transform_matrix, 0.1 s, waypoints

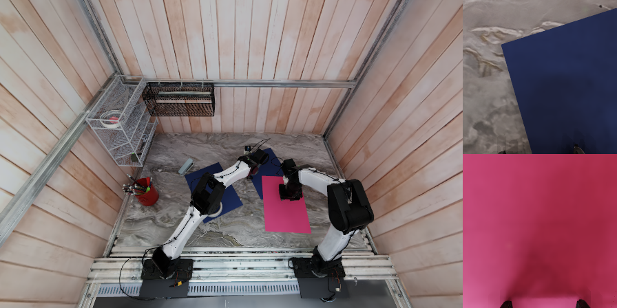R 299 -232 17, 1 0 -100, -6 -100 0, 43. L 493 -40 16, 61 7 -79, 6 -100 -4, 43. Camera -115 51 892, 63 -1 -78, -1 -100 0
right matrix: 0.998 -0.058 0.011 0.299 -0.058 -0.998 -0.001 -0.232 0.011 0.000 -1.000 0.017; gripper: 0.043
left matrix: 0.789 0.062 0.611 0.493 0.023 -0.997 0.072 -0.040 0.614 -0.042 -0.788 0.016; gripper: 0.043

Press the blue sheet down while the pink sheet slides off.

right matrix: 0.998 -0.058 -0.004 0.299 -0.058 -0.998 -0.005 -0.233 -0.003 0.006 -1.000 0.008; gripper: 0.042
left matrix: 0.796 0.062 0.603 0.491 0.018 -0.997 0.079 -0.038 0.605 -0.052 -0.794 0.013; gripper: 0.042
